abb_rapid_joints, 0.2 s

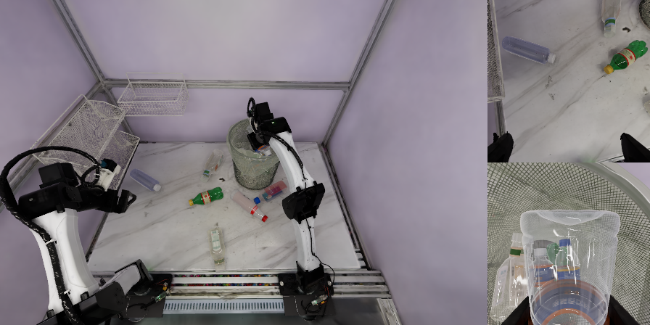R joints 20 126 145 -70 12 -12, 511 -143 270, 62 2 -79, 37 -89 27, 61. L joints 28 62 85 -84 24 36, 215 344 294, 57 -14 -81, -24 -97 0, 92. Camera -122 -56 880, 63 -2 -77, -1 -100 2
T_ROB_R: MoveAbsJ [19.6,126.1,144.6,-70.3,11.8,-11.6], vmax, fine, tool0;
T_ROB_R: g_MoveTo 61.3;
T_ROB_L: MoveAbsJ [28.5,61.8,84.8,-84.0,23.9,35.8], vmax, fine, tool0;
T_ROB_L: g_MoveTo 92.5;

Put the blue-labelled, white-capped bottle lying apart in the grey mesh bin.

T_ROB_R: MoveAbsJ [17.0,127.2,139.7,-65.4,3.0,-7.0], vmax, fine, tool0;
T_ROB_R: g_MoveTo 55.7;
T_ROB_L: g_MoveTo 92.7;
